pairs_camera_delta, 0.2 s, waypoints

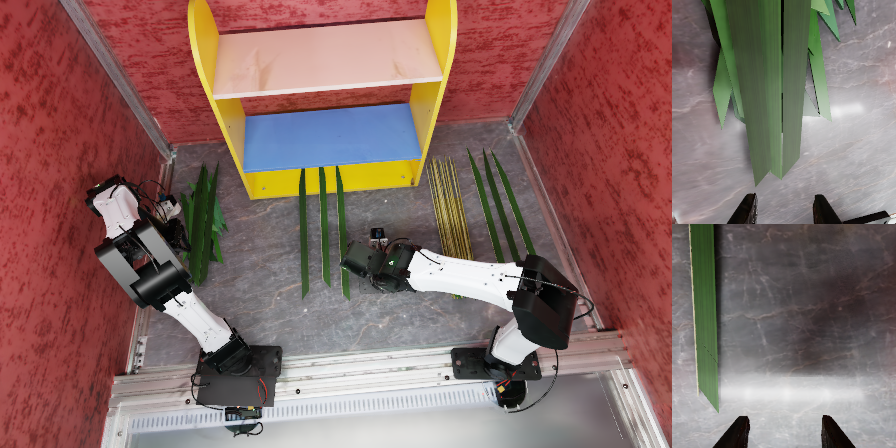R 100 136 939, -3 18 98, 100 -6 4, 37. L -394 64 970, 30 47 83, 95 -22 -23, 30. Camera 968, -2 -48 -88

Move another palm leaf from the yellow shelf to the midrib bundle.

R: position x=-29 y=+6 z=+7 rotation rx=+0.7 ry=+3.1 rz=+0.3 grip=+1 | L: grip=+1
